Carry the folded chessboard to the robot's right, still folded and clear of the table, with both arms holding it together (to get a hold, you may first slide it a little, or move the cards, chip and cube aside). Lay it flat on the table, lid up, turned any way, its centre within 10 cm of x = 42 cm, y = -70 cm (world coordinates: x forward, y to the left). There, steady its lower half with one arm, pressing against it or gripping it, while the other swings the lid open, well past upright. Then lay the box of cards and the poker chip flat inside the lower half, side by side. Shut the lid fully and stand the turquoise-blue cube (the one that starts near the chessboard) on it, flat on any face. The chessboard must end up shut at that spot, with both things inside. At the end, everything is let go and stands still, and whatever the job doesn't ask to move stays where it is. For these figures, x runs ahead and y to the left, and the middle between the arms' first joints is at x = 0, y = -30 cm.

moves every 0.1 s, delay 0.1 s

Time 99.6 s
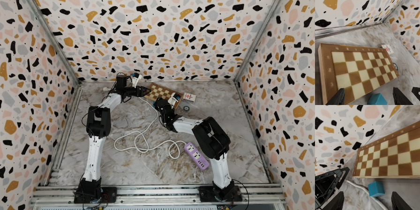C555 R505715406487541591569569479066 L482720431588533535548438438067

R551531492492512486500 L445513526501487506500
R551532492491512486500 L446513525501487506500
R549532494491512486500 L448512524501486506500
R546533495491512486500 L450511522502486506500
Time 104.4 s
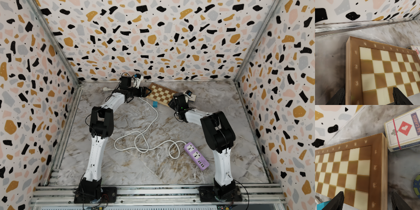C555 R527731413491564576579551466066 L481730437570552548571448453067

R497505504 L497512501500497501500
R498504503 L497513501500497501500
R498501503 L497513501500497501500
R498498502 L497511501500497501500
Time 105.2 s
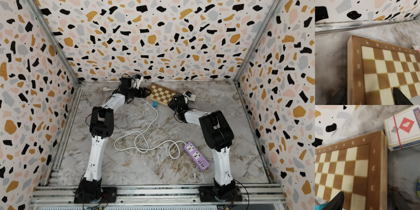C555 R527733414490564576579552467066 L480732437570552549572449453067

R499498501 L497506501499497501500
R499499501 L498504501
L499502501
hold
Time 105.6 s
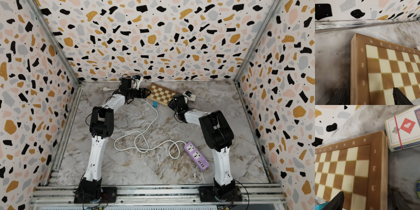C555 R527733414490564576580551467066 L480733437568553551573449455067

hold
hold
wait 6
L504501497
L508501495
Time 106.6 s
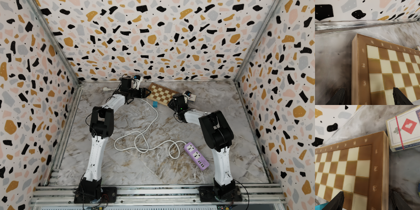C555 R526733414490564577580551468066 L479734437568553551573449455067

R499499500 L513500493
L518496492
L518495490
R499500500 L519495488
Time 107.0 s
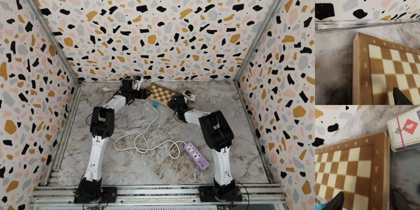C555 R526733415490563577580551468066 L481735438566552553575451455067

R498500500 L519495486497502499500
R498499500 L520495485496502499500
L518495486496502498500
R499501499 L518495485496502498500
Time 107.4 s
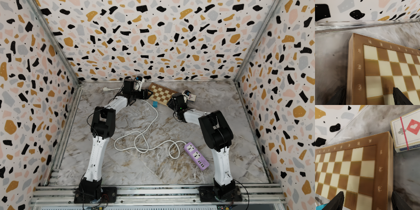C555 R525732415489563577580552469066 L483735437566552554575452454067

R499501499 L518495484495502498500
L518494484495503498500
L517495485494503498500
L517494484494504498500
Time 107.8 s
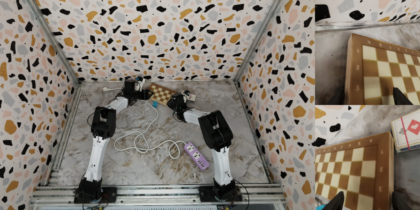C555 R525732415490563577580551468066 L483735437565551556576453455067

L516495485494504498500
R500501499 L514495486495504498500
L515495486495504498500
L515495486495504498500
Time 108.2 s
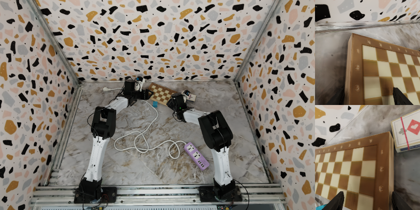C555 R525732415491563577580551468066 L483735437565551556576453455067

L515494485495504498500
L515494486495504498500
L515494486495504498500
L514495486495504498500
L513495487495504498500
L512495489497504498500
R497499500 L511496492498504498500
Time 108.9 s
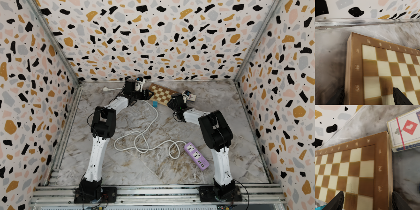C555 R526733415493564576580549466066 L484735435565554554576451458067

R496498501501498502500 L511496494499504498500
R495498501501497502500 L510496495500504498500
R495498501501497502500 L510496496500504498500
R495498501501497503500 L510496496501504498500
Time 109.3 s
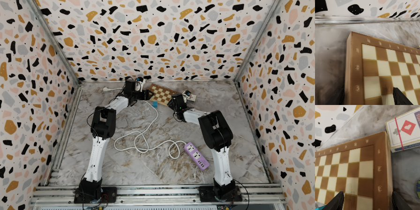C555 R527733415494564576580549465066 L484735435565554553576450458067

R494498500501498503500 L509496497501504498500
R494498500501498502500 L508496497501504498500
R493497500501498502500 L508496497501503498500
R493498500501498502500 L508496498501503498500
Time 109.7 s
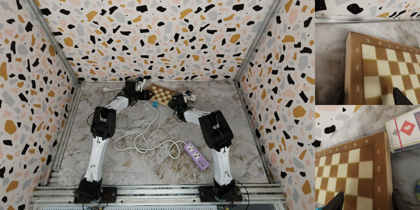C555 R527733415493564576580549465066 L484735435565554553576450458067

R494498500501498502500 L508496498501503499500
R494498500501498502500 L507496498501503499500
R494498500501498502500 L507496498501503499500
R494498500501498502500 L508496498501503498500
R494498500501498502500 L507496498501503498500
R494498500501498502500 L507496498501503499500
R494498500 L507496498501503499500
R494488500505498502500 L507490498501504497500
R494479500508499503500 L507484499500505496500
R495473501511499503500 L507478499500507494500
R495467501513500503500 L507473501501507493500
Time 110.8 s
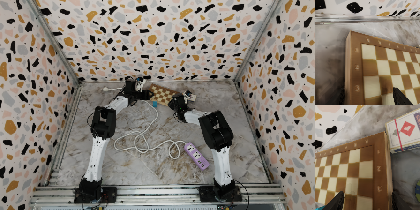C555 R528733414493562578580551467066 L484735434565556551576449459067

R495463503514500503500 L508469504503508491500
R495458506515501504500 L508467507505507491500
R494455508516501504500 L507467510506507491500
R493452510517501504500 L505471510505506491500
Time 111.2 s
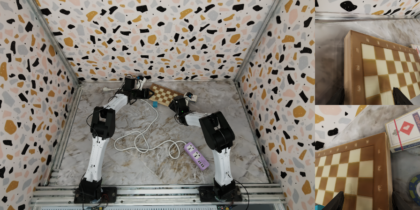C555 R529733413493559580579552468066 L485729433570555546571445457067

R493452511516501504500 L504477510505505493500
R493451512514500503500 L502486509504503495500
R493453512513500503500 L500496507503502497500
R492454511513500503500 L499503506502501497500
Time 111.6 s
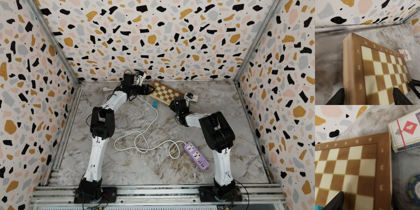C555 R529733413493558581579553469066 L487722434574550545568443453067

R493454511513500503500 L498505506502501498500
R493454511513500503500 L498505506502501498500
R492454511513500503500 L498505506
R493454512513501503500 L498505506
R493454511513501503500 L498504506
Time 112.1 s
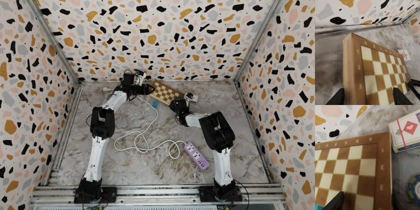C555 R529732413493558582579553469066 L487722435574550545567442453067

R493456511513501503500 L499502506
R492461510511500503500 L500499505
R491470509509499503500 L501494504503500499500
R490477507507499503500 L502491504504500499500
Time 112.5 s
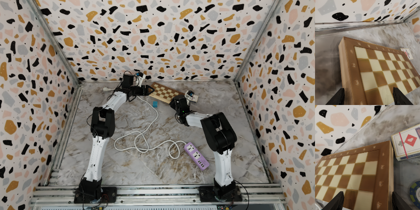C555 R530727414495553585579554471066 L486726435575550544567441454067

R490479507507499504500 L502490504504500499500
R490479507507499504500 L502490504504500499500
R490479507507499504500 L502489504504500499500
R490479506506498504500 L502490504504501499500
R490480506506498504500 L503490504504501499500
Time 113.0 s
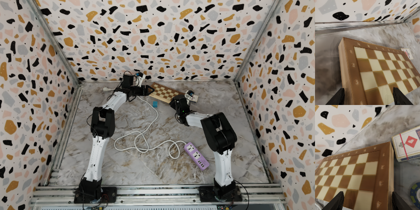C555 R530726414495553585579554471066 L486726435575550544567441455067

R490480506506498503500 L503490504504501499500
R490480506506498503500 L503490503504501499500
R490480506506498503500 L502490503504501499500
R490480506506498504500 L502490503504501499500
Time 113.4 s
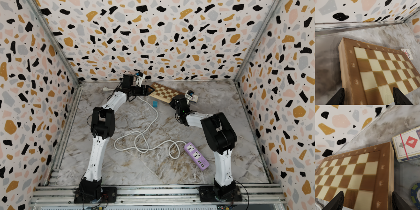C555 R530726414495552585579554472066 L486726435575550544567441455067

R490480506506499504500 L502490503504501499500
R490480506506499504500 L503490503504501499500
R490480506506499504500 L502490503504501499500
R490481506506498504500 L502490503504501499500
R490480506506498504500 L502490503504501499500
R500500500500500500500 L500500500500500500500
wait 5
R495496502501500501500 L502497500
R491493504502500502500 L503496499502501500500
R491488504503500503500 L503492499503501499500
R491482504504499503500 L503489499504501499500
R491477504505499504500 L503486499504501499500
R490472504506499504500 L503481500505501499500
R490471504505499504500 L503478501506501499500
R490472504505499504500 L504476501506501499500
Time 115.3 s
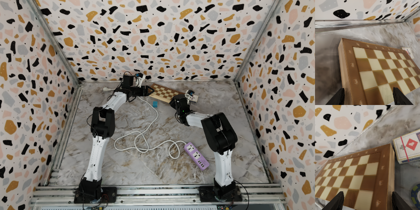C555 R530724415495551586579555472066 L486727435575550544567440455067

R491479503504498504500 L504478500506501499500
R491486503503498503500 L503479501506501499500
R492492503503498503500 L504480501506501499500
R492493503503498503500 L504481501506501499500
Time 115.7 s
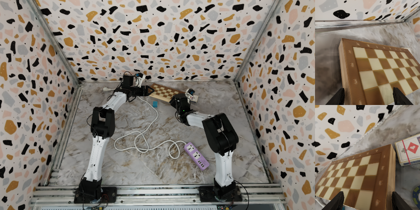C555 R530722415495550586579556473066 L486727435575550544566440455067

R492493503503498503500 L504481500506501499500
R492493502503499503500 L504481500506501499500
R492493503503499503500 L504481500505501499500
R492493502502498503500 L503480500505501499500
R492493502502498503500 L503480500505501499500
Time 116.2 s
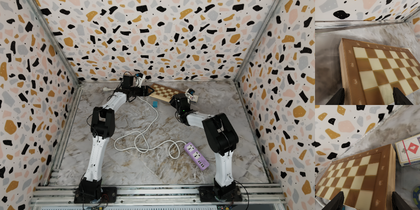C555 R530722415495550586578556473066 L486727435575550544566440455067

R492493502502498503500 L503481500505501500500
R492494502502498503500 L503481500504501500500
R492494502502498503500 L503481500504501499500
R492494502502498503500 L503481500504501499500
R492494502502498503500 L503481500504501499500
R492494502502498503500 L503481500504501499500
R492494502502498503500 L503481500504501499500
R492494502502498503500 L503481500504501500500
R492488502502498503500 L503472500504501500500
R491483501502498503500 L503463499504501499500
R490480500502498503500 L502458497504501499500
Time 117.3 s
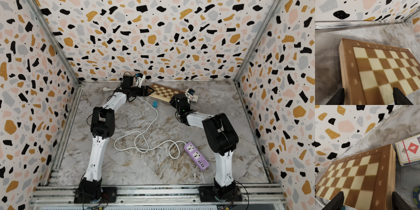C555 R530722415495550587578556473066 L486727435575550544566440455067

R488477498502498503500 L500455496505501499500
R484480495502498503500 L497457495506501499500
R481484492502498503500 L494464492506501499500
R477488489501498503500 L491474490504500500500
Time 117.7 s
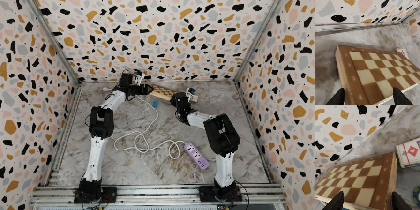C555 R529718414495548587578556473066 L484720433575550544566440455067

R475492487500498503500 L490480490505501500500
R476494485500498503500 L492481490506502500500
R477495484500498503500 L493481489506502500500
R478498484500498504500 L494484489506502499500
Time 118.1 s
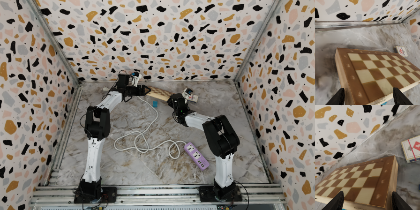C555 R525717411495548588579556474066 L480720429574551545567440456067

R478500485500498504500 L494486489506503499500
R481504488500498504500 L496492492506503499500
R483507490500498504500 L497498493505503499500
R486510494501499504500 L500503495504503498500
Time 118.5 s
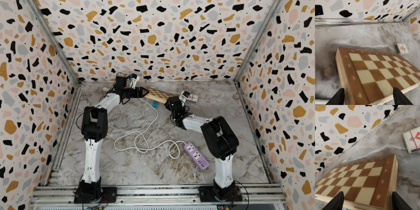C555 R522719408495549587579555474066 L477721427574550546568442455067

R488513496501499504500 L501508496503503499500
R491514498501499504500 L501509498502502499500
R494515500501499503500 L500512499
R500515498500499503500 L495513502
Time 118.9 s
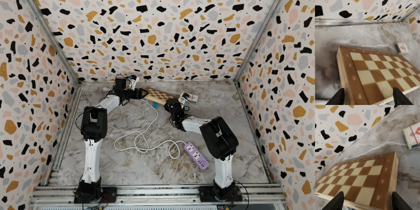C555 R521720406494547588578557475066 L477722427574548547567442453067

R505515496 L491513504
R505516496 L491513504
R508515495497499501500 L488512506
R511513495497499500500 L485510509
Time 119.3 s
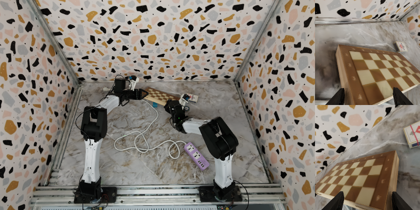C555 R521721406492545589577559477066 L477723426576547544564441452067

R513512494497499500500 L483509510
R515511494496500499500 L481507511501498502500
R517509494496501499500 L478506513501497503500
R518508494495502498500 L475505516502496504500
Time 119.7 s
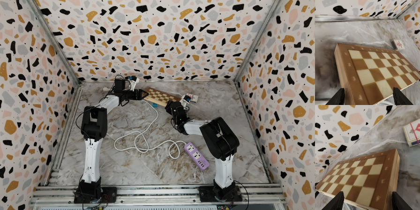C555 R522721404489544589576561479066 L477723425579546541561439450067

R519508494496502497500 L473506518502495504500
R518510495495503497500 L473507518502494505500
R518512496495503496500 L472509518502493505500
R518513497495504496500 L472511518503492506500
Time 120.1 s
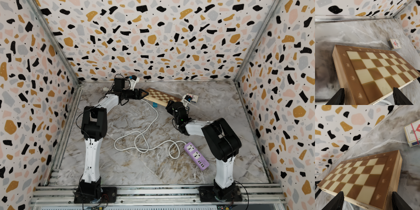C555 R522720404487543589575563480066 L478722425581545538559438449067

R518514497495504495500 L472511518503492505500
R518514497495504495500 L472511518503492506500
R518514497495504495500 L472511518503492506500
R517513497495504495500 L473511518503492506500
